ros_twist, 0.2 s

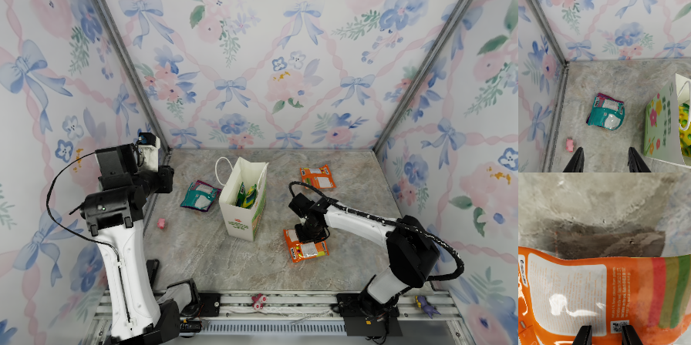R 215 -113 52, 2 2 -100, 21 -98 -2, 24. L 275 342 398, 81 -2 -59, -2 -100 0, 40. Camera -116 78 887, 62 -1 -78, 0 -100 1

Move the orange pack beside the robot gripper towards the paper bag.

right_twist: {linear: {x: 0.000, y: 0.003, z: 0.004}, angular: {x: 0.00, y: 0.00, z: 0.00}}
right_gripper: {position: 0.022}
left_twist: {linear: {x: 0.000, y: 0.000, z: 0.000}, angular: {x: 0.00, y: 0.00, z: 0.00}}
left_gripper: {position: 0.040}
